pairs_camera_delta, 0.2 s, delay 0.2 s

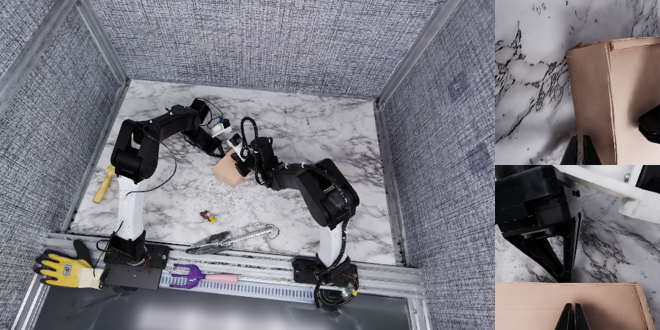R -50 -32 987, -67 -23 70, 63 -69 37, 4. L -100 -38 1023, 58 52 62, 56 30 -78, 6. Camera 915, 2 -46 -89

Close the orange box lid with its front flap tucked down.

R: position x=+8 y=+22 z=+19 rotation rx=-4.5 ry=+3.1 rz=-1.3 grip=-1 | L: position x=+13 y=+6 z=-7 rotation rx=+0.8 ry=+0.2 rz=+0.5 grip=-1
